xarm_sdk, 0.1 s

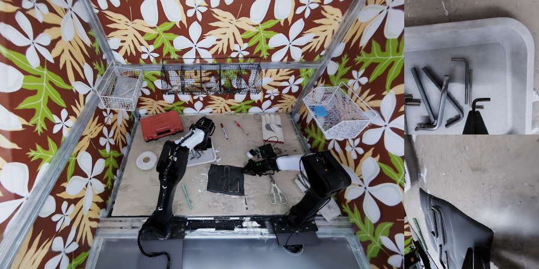R 276 -120 17, 13 69 -72, -11 -71 -70, 0. L 423 101 49, 23 -1 -97, 4 -100 2, 2. Camera -118 114 892, 61 -1 -79, -5 -100 -2
right.set_servo_cartesian([276.5, -119.7, 17.0, -135.7, -1.2, -9.7])
right.set_gripper_position(0)
left.set_servo_cartesian([423.0, 101.4, 48.5, 178.7, -13.4, 2.7])
left.set_gripper_position(18)

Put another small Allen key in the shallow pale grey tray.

right.set_servo_cartesian([270.2, -128.6, -4.1, -140.4, 0.7, -10.2])
left.set_servo_cartesian([426.9, 105.8, 51.2, 179.0, -12.7, 1.5])
left.set_gripper_position(0)
